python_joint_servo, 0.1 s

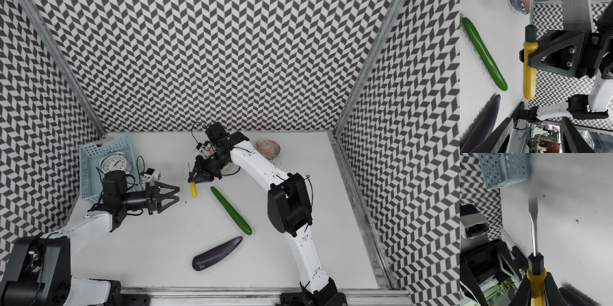R joints 34 129 121 -60 -45 28, 360 80 166, -18 73 -66, 17 -64 -75, 15. L joints -3 80 34 16 70 -61, 292 127 185, 23 -96 -17, 5 -16 99, 49. Camera -110 -52 895, 63 0 -78, -1 -100 -1
right.servo_j([0.592, 2.260, 2.115, -1.043, -0.786, 0.483])
right.gripper.move(0.015)
left.servo_j([-0.051, 1.397, 0.590, 0.284, 1.227, -1.068])
left.gripper.move(0.049)

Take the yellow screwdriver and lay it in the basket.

right.servo_j([0.582, 2.266, 2.109, -0.991, -0.891, 0.505])
right.gripper.move(0.000)
left.servo_j([-0.052, 1.408, 0.604, 0.286, 1.201, -1.072])
left.gripper.move(0.048)
